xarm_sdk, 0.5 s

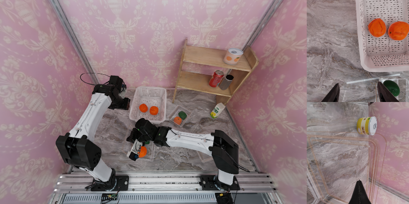R 196 209 155, 9 81 -58, 10 57 81, 0. L 376 252 230, 36 -6 -93, -14 -99 1, 60. Camera -53 66 798, 63 0 -77, 0 -100 0
right.set_servo_cartesian([196.2, 209.5, 155.4, 125.5, -1.5, 172.4])
right.set_gripper_position(0)
left.set_servo_cartesian([376.3, 251.6, 230.5, 179.5, -21.3, -8.1])
left.set_gripper_position(535)

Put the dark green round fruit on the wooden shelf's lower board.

right.set_servo_cartesian([188.3, 166.7, 166.3, 126.6, -4.0, 169.7])
left.set_servo_cartesian([376.3, 251.6, 230.6, 179.5, -21.3, -8.1])
